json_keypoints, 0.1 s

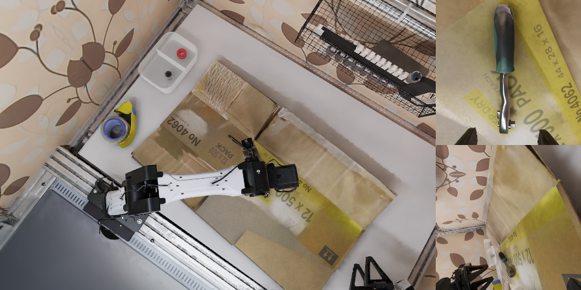R 250 -391 130, 77 53 -35, -29 -19 -94, 92. L 305 -27 116, 21 -7 -98, 74 -65 20, 46. Camera 157 21 1065, 17 12 -98, 54 -84 -1
{"right": {"points": [157.7, -454.4, 171.3, 266.5, -379.8, 181.9, 234.3, -401.6, 77.3]}, "left": {"points": [280.1, -18.7, 232.8, 329.1, -48.4, 122.3, 280.9, -6.1, 109.0]}}

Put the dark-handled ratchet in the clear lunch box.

{"right": {"points": [157.9, -454.6, 171.6, 266.6, -380.0, 182.2, 234.7, -401.9, 77.6]}, "left": {"points": [287.2, -23.0, 224.9, 331.2, -48.3, 111.3, 282.4, -5.3, 101.8]}}
